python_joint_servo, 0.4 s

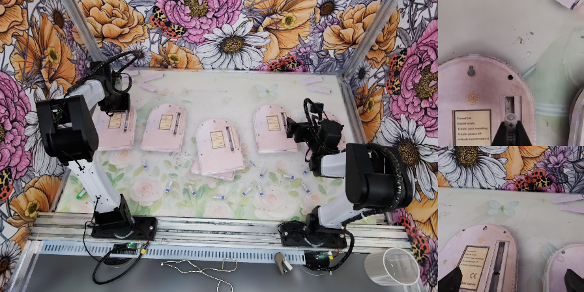R joints -4 90 21 50 -14 -1, 388 -288 115, 94 19 -30, 18 -98 -5, 93. L joints 13 111 79 -34 4 7, 444 394 81, 42 2 -91, 8 -100 1, 9. Camera -167 -12 842, 51 2 -86, 4 -100 0
right.servo_j([-0.069, 1.563, 0.361, 0.880, -0.247, -0.020])
right.gripper.move(0.093)
left.servo_j([0.220, 1.938, 1.382, -0.587, 0.078, 0.125])
left.gripper.move(0.009)

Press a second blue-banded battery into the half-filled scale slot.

left.servo_j([0.215, 1.966, 1.372, -0.505, 0.064, 0.102])
left.gripper.move(0.000)
